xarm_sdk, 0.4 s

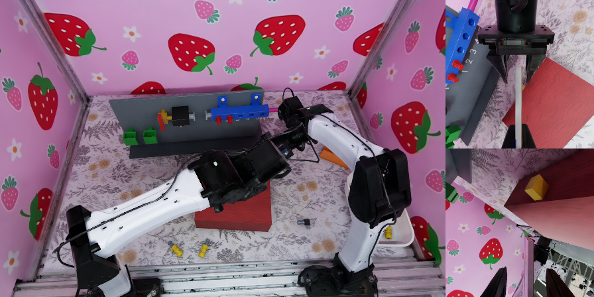R 320 -70 168, -15 80 -58, -75 -48 -46, 40. L 239 -43 271, 60 -22 -77, -76 -47 -46, 4. Camera -90 42 874, 55 -4 -84, -5 -100 1
right.set_servo_cartesian([320.0, -69.9, 168.1, -141.5, 42.4, -29.5])
right.set_gripper_position(364)
left.set_servo_cartesian([238.6, -43.0, 271.0, -149.3, -26.7, -73.3])
left.set_gripper_position(35)

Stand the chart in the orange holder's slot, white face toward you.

right.set_servo_cartesian([319.7, -69.9, 168.1, -141.7, 42.5, -29.6])
right.set_gripper_position(0)
left.set_servo_cartesian([239.5, -42.5, 271.4, -149.4, -26.7, -73.1])
left.set_gripper_position(0)
